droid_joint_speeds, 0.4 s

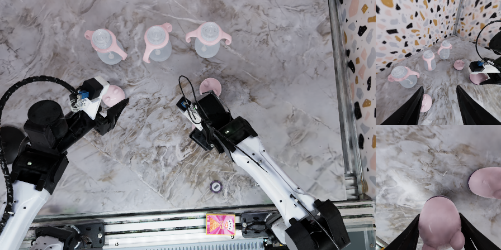R joints 31 99 67 -44 -5 -16, 301 -109 75, 17 20 -97, 74 -67 0, 66. L joints -19 79 56 -5 24 10, 378 111 232, 64 -63 -44, -69 -72 4, 58. Camera 221 -45 943, 10 -2 -99, -6 -100 1

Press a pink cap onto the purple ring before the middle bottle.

[0.07, 0.51, 0.65, -0.18, 0.00, 0.00, 0.42, 0.00, 0.00, 0.00, 0.00, 0.00, 0.00, 0.38]
